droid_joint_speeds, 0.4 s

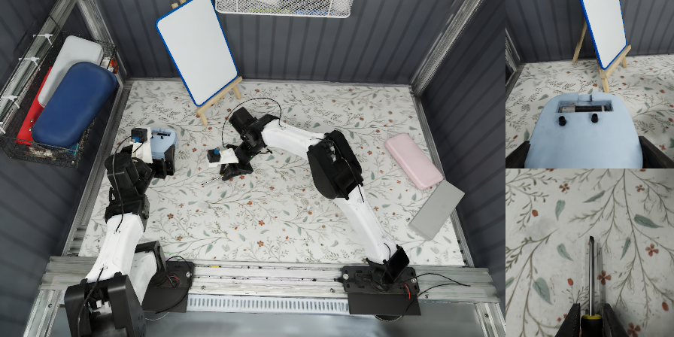R joints 43 144 116 -47 -40 -64, 309 141 25, -30 61 -74, 91 41 -3, 17. L joints 13 47 16 14 17 7, 311 322 172, 95 -9 -28, -10 -100 -1, 88. Camera -169 45 885, 51 0 -86, 3 -100 1

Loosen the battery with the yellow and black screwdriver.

[-0.03, -0.46, -0.33, -0.13, 0.30, 0.14, 1.00, -0.03, -0.02, -0.01, 0.00, -0.02, 0.01, 0.49]
